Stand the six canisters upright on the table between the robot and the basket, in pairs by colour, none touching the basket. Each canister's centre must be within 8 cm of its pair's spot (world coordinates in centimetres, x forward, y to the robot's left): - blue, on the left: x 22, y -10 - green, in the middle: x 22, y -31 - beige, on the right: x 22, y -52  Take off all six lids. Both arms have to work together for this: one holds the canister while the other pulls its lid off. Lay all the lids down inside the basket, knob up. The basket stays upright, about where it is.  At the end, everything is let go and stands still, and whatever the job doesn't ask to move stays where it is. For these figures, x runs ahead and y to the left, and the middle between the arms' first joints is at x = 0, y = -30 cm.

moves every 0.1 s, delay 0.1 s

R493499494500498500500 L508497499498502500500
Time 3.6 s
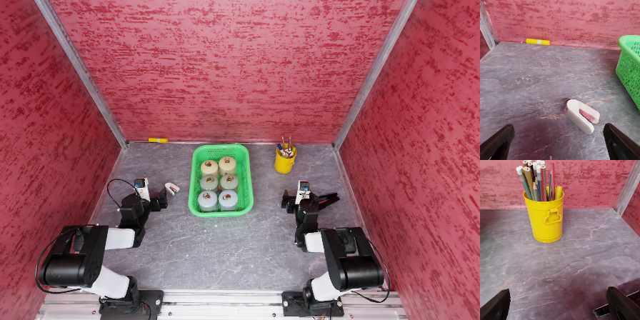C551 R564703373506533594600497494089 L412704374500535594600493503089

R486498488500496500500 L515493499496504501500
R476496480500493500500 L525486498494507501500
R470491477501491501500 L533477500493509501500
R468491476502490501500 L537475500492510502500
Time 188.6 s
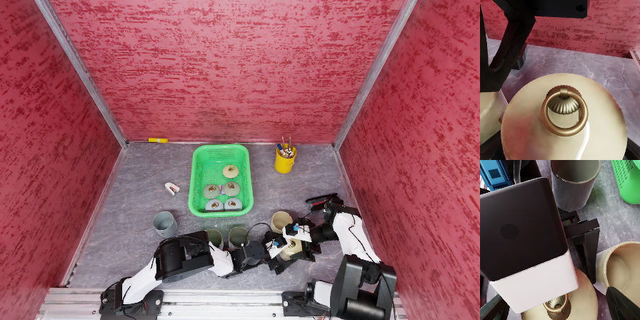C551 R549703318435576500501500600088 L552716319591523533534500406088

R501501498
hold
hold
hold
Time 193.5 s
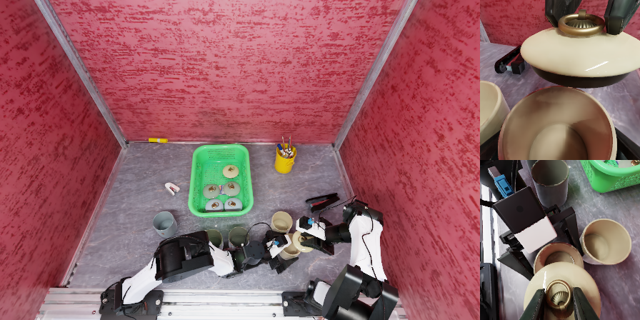C551 R557692318437576513522501598024 L553714320592521534535500406088

L490504496498500505500
L483502494497499507500
L472493490496498510500
L467477489496497510500
L475472491497498507500
R498499505 L478467494498497506500
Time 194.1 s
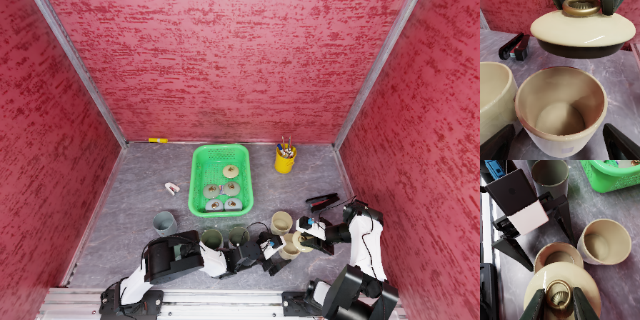C551 R557692318437576513522501598024 L545712318589530534536500407088

R495499511500501500490 L476473494497498508500
R492498515500502500490 L471477493496497511500
R488498520500505501490 L471471494496498510500
R486497524500507501490 L472468495496498509500
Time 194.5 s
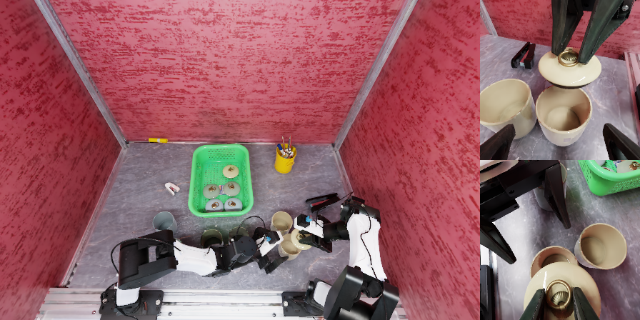C551 R556691320437577513520500598024 L540700317588532535537500407088

R485497527500508502490 L472472495496498510500
R485495530500509502490 L468477494496497511500
R484495532500510502490 L464479496496497511500
R485496530500510501490 L465481498496496510500
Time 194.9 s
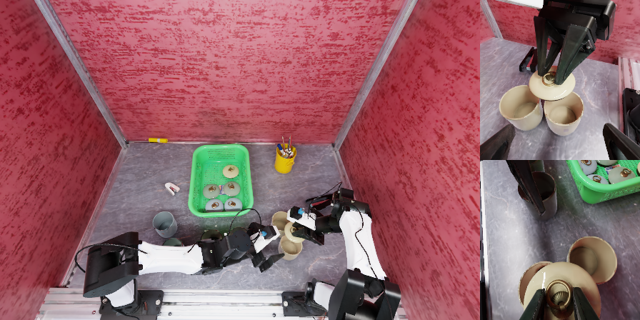C551 R550690326437576515524500597024 L533687315586537535538499407088

R482495534500511501490 L461487500497495509500
R479494538500512502490 L458495501497494508500
R476493542501512501490 L453506501497493508500
R475494543501513501490 L450515501497493508500
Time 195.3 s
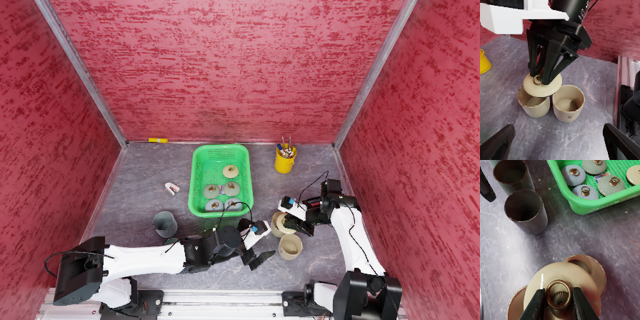C551 R543689333437575517529503596024 L524679314584541537541499409088

R475494545502513500490 L451523503497493508500
R475495546503514499490 L454525505497493508500
R474496547503514499490 L462525506497494507500
R474496547504514499490 L470524506497495506500
